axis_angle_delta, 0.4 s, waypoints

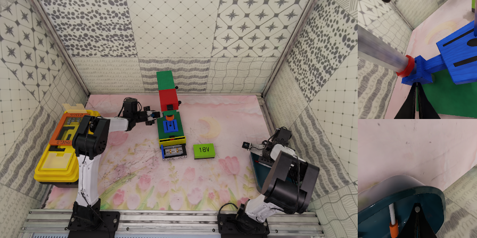R 306 -461 45, 42 -17 -89, 83 -32 45, 2. L 519 64 80, 42 -85 -32, -76 -14 -64, 5. Camera -120 -50 883, 60 2 -80, 2 -100 0

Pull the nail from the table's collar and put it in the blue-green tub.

right position: -1.1 0.6 -1.0; rotation: 0.30 0.95 0.00 2.0; gripper: 1.6
left gripper: 0.0
